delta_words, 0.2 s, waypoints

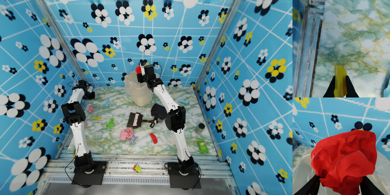R -40 558 711, -37 38 85, 92 1 40, 68. L -525 821 692, -4 91 42, 99 -2 14, 17. Camera 874, -1 76 65, 100 1 0

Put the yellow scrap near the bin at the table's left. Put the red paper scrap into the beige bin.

R left 12 down 23 away 6 tipnear 3 ccw 2 tipright 2 close 4 L left 2 down 25 away 6 ccw 1 tipleft 1 close 4
